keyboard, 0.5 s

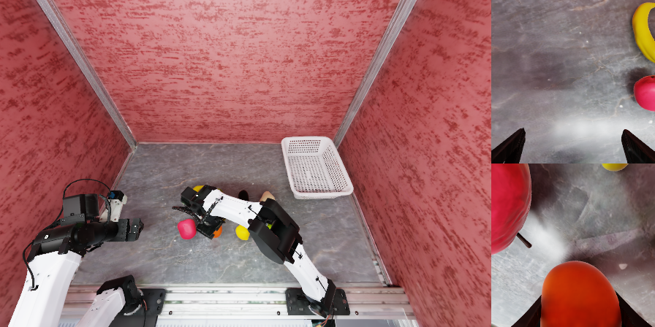R -119 764 286, 1 100 0, 51 0 86, 52. L -396 639 248, 0 88 48, 100 0 0, 90. Camera 800, 1 77 63, 100 -1 0

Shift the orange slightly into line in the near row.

R> d2 r41 s7 x4
